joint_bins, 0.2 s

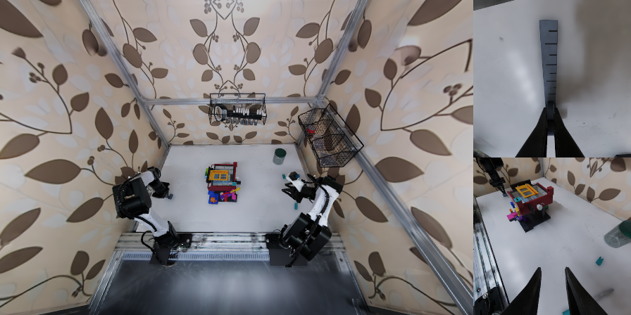R joints -41 69 58 -84 -56 -96, 214 -307 213, 51 66 -56, 79 -61 -1, 34. L joints 23 99 58 -50 -1 -56, 261 423 23, -1 0 -100, 99 -17 -1, 8. Camera -140 -64 896, 64 2 -77, 1 -100 -2

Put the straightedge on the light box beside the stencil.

128 128 128 128 128 128 91 128 124 133 120 128 127 0
